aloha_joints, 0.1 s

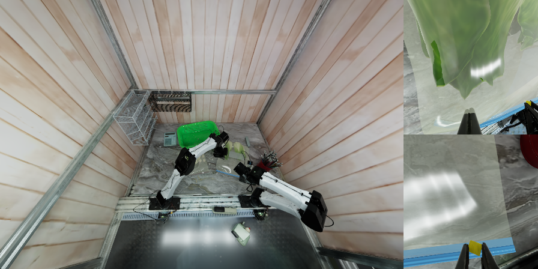R joints 43 53 32 -65 22 61, 136 -265 59, 29 -23 -93, -35 -93 12, 15. L joints -48 135 122 -65 23 -35, 289 -122 83, -15 -41 -90, -23 -87 44, 0. Camera -128 64 886, 63 -2 -77, -2 -100 0
[-0.842, 2.350, 2.135, -1.129, 0.406, -0.616, 0.00, 0.745, 0.928, 0.557, -1.131, 0.391, 1.067, 0.16]

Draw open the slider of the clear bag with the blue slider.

[-0.845, 2.376, 2.142, -1.125, 0.396, -0.623, 0.00, 0.639, 0.909, 0.567, -1.175, 0.339, 0.957, 0.12]
